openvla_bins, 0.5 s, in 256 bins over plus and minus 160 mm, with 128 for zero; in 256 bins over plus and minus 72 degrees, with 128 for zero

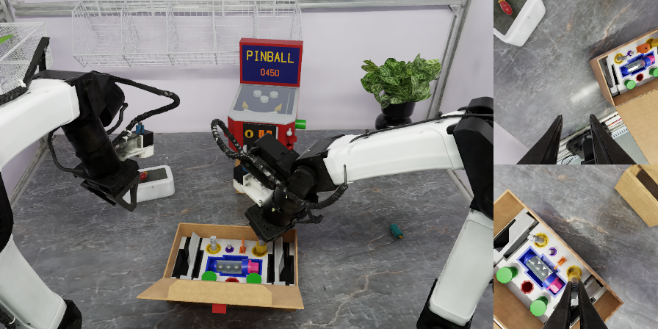R 30 131 824, -29 52 80, 77 -37 52, 11. L -230 68 779, 15 72 67, 86 24 -45, 36. Camera 678, 0 -81 -58

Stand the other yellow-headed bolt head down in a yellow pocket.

128 127 128 128 128 128 0 126 128 132 127 127 132 103
